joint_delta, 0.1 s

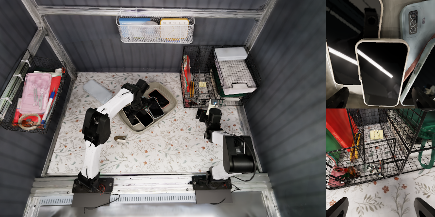R joints -1 88 27 31 5 7, 393 -326 78, 86 -11 -50, -16 -98 -7, 89. L joints -30 127 110 -67 1 -68, 394 75 66, 6 -8 -99, 62 -78 10, 89. Camera -117 -31 992, 50 -3 -87, -3 -100 2

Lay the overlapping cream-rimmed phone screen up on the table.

L495484445559505495500
